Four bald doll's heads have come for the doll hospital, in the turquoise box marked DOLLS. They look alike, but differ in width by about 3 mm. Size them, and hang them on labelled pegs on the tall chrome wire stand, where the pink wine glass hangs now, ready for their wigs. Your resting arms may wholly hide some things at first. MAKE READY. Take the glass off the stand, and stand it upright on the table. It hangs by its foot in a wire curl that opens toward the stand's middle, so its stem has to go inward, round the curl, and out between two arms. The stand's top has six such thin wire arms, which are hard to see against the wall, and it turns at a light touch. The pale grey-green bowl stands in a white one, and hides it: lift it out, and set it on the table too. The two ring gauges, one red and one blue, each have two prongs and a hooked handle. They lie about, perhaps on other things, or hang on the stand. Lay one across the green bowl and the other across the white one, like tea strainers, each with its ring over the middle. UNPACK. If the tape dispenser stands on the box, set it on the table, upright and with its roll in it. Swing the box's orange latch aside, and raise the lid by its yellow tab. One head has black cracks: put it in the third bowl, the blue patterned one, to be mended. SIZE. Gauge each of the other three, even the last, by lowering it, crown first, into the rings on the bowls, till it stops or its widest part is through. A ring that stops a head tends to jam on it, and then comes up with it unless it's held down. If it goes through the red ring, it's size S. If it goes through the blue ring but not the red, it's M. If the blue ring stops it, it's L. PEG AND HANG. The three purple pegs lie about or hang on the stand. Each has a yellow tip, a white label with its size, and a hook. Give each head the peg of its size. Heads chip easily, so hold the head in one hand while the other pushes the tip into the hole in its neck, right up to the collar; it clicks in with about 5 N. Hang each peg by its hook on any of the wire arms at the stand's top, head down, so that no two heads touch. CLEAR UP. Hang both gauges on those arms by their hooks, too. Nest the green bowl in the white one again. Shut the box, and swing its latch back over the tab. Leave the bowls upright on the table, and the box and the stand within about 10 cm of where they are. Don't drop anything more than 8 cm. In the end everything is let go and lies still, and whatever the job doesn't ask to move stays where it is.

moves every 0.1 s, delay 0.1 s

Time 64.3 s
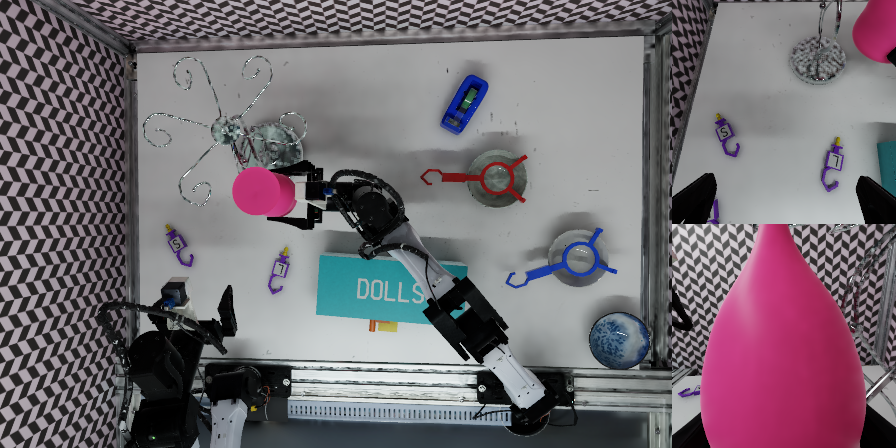C597 R445721254402482502501504600080 L416715212499571570600500502093

R499498502497500498500
R498496503493499496500
R498496508489499493500
R497496512485499490500
R500494514487498491500
R505492514491498492500
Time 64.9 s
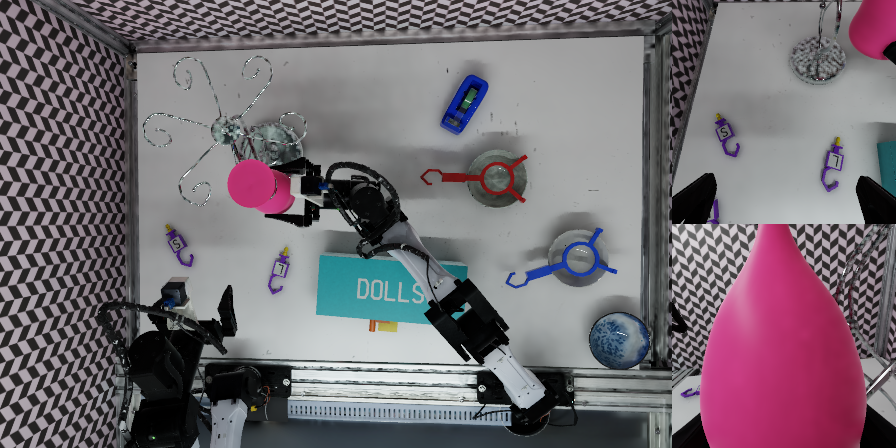C597 R443721256401487503501510599080 L416715212499571570600500502093

R511487516496499495500
R514483517499500498500
R511483512
R507483506
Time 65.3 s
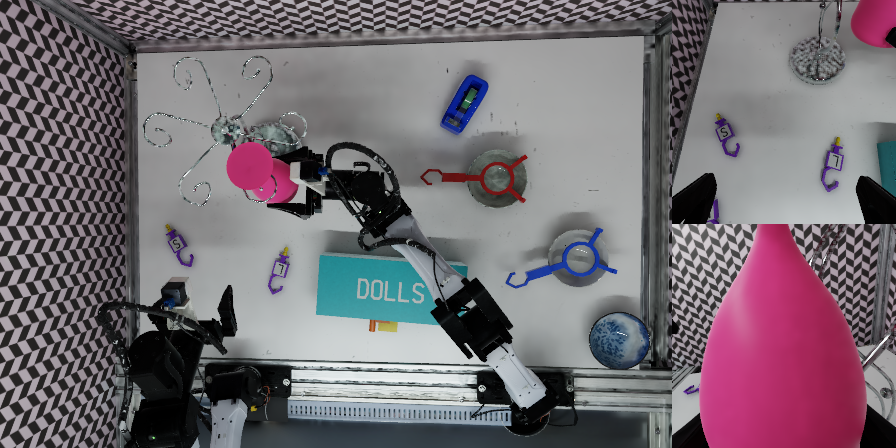C597 R445721261400492503502515599080 L416715212499571570600500502093

R503484501
R501483499
R501483499
R501483499
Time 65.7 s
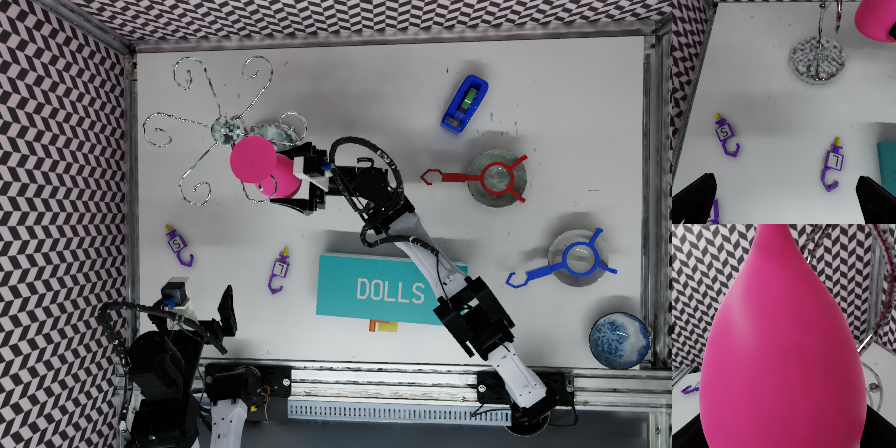C597 R446721262400493504503516599080 L416715212499571570600500502093

R501484498
R501485498
R502485498502499502500
R502486499503500502500
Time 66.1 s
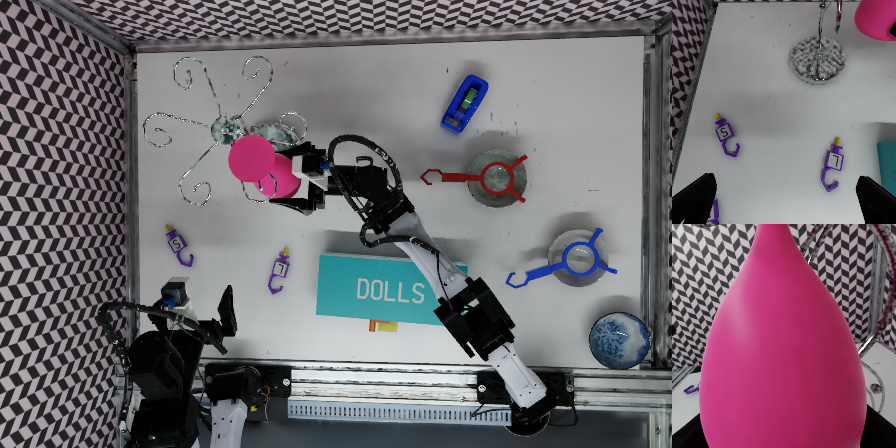C597 R446721262400494504502517599080 L416715212499571570600500502093

R501488500503500502500
R501493500
R501498501
hold
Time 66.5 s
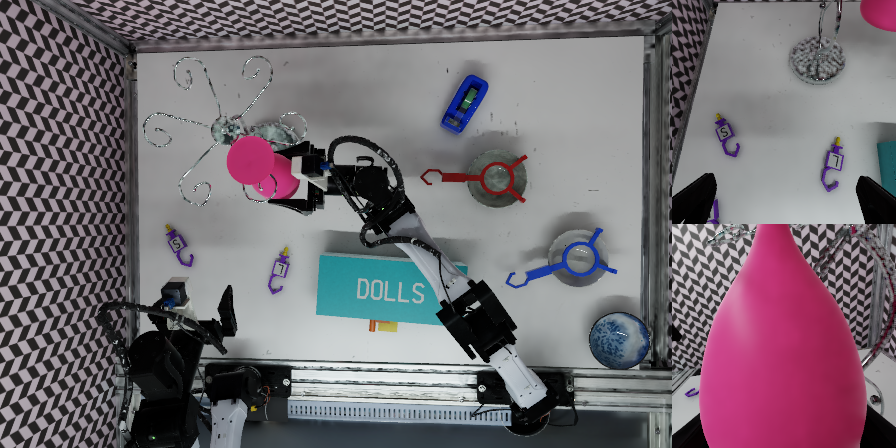C597 R446717262400492503502515599080 L416715212499571570600500502093

hold
hold
hold
R500503500
R500503500
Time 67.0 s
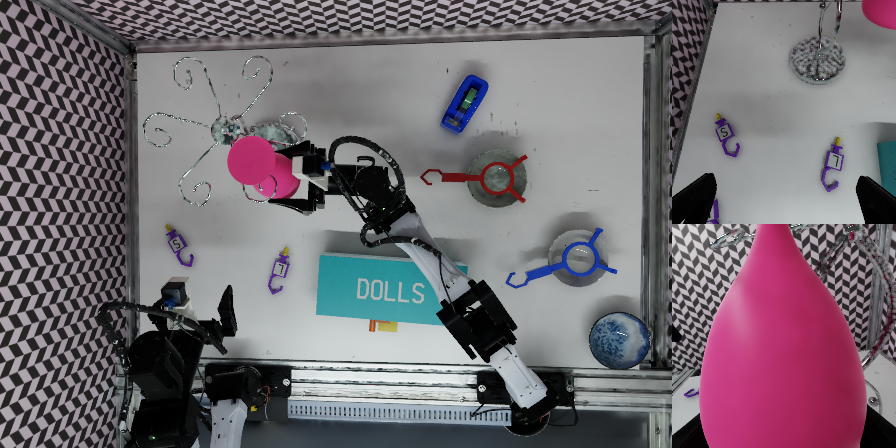C597 R447717262400491503502514599080 L416715212499571570600500502093

R500503500
R500504500
R500504500
R504505501502499500500
R508507502505498501500
R513508505506498502500
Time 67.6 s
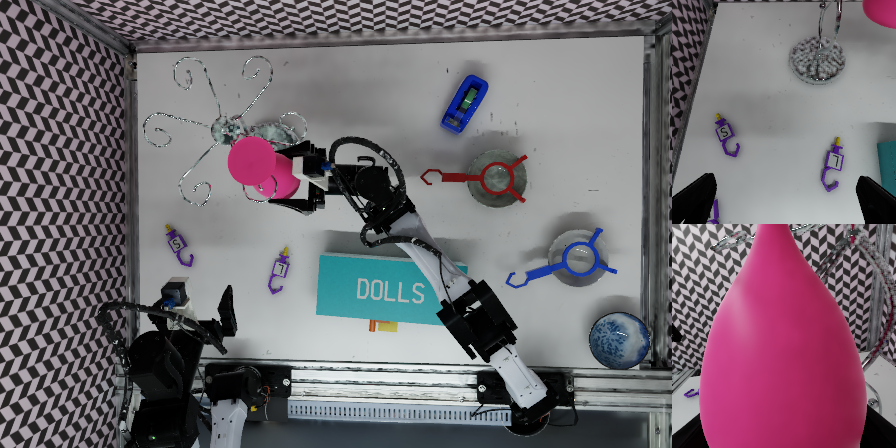C597 R447716262400491503501513599080 L416715212499571570600500502093

R515512507506499502500
R516515503505500503500
R516518499504500504500
R516519494503499504500
